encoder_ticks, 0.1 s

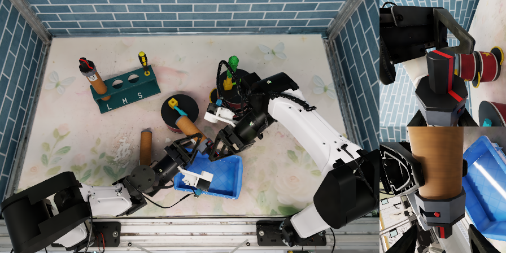R joints 23 99 81 -87 -51 -20, 192 -81 185, -46 65 -60, 36 -48 -80, 63. L joints -59 96 22 78 -12 91, 240 -30 177, 68 -73 6, 4 -5 -100, 37. Camera 10 -12 845, 37 1 -93, 0 -100 -1
2310,3174,2968,1057,1471,1819,63,1377,3141,2300,2935,1908,3078,37

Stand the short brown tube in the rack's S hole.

2279,3126,2953,1016,1507,1765,63,1377,3141,2300,2935,1908,3078,26
